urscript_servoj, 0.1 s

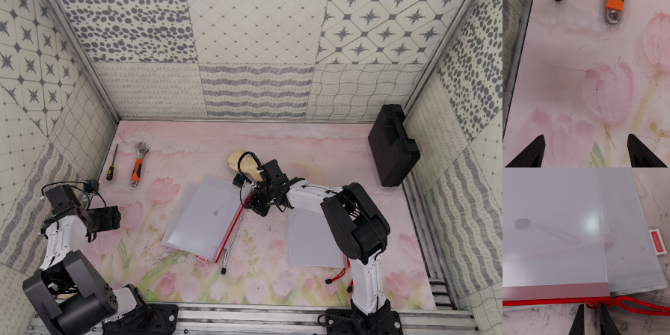R joints 36 117 71 -11 -19 -26, 357 14 26, 22 56 -80, 92 -39 -2, 11. L joints 37 75 44 -32 12 24, 259 451 91, 48 7 -87, 17 -99 1, 74. Camera -122 -17 946, 56 3 -83, 3 -100 -1
servoj([0.6235, 2.0364, 1.2351, -0.1976, -0.3315, -0.4622]) # right
rq_move(225) # right
servoj([0.6409, 1.3052, 0.7620, -0.5651, 0.2154, 0.4132]) # left
rq_move(55) # left

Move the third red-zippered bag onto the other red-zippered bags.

servoj([0.6242, 1.9978, 1.2310, -0.2065, -0.3357, -0.4611]) # right
rq_move(239) # right
